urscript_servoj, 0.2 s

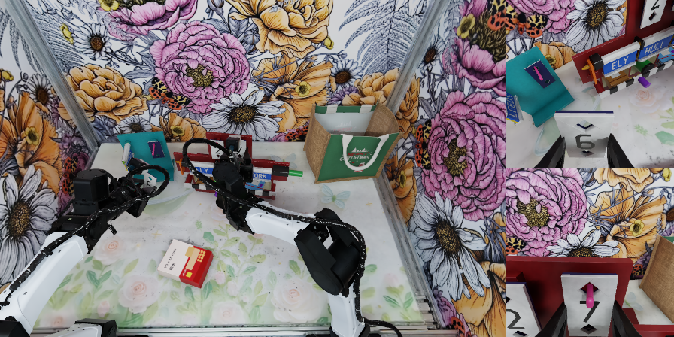R joints 44 112 76 33 52 2, 468 -27 256, 99 -14 -2, -14 -99 1, 39. L joints -4 68 49 -11 17 23, 367 231 219, 81 -36 -47, -49 -85 -19, 39. Camera -135 -58 885, 65 -1 -76, -1 -100 1
servoj([0.7669, 1.9596, 1.3324, 0.5722, 0.9152, 0.0271]) # right
rq_move(149) # right
servoj([-0.0630, 1.1830, 0.8513, -0.1882, 0.2991, 0.3934]) # left
rq_move(149) # left

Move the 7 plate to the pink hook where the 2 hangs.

servoj([0.8072, 1.8895, 1.2757, 0.6033, 0.9612, 0.0275]) # right
rq_move(178) # right
rq_move(177) # left
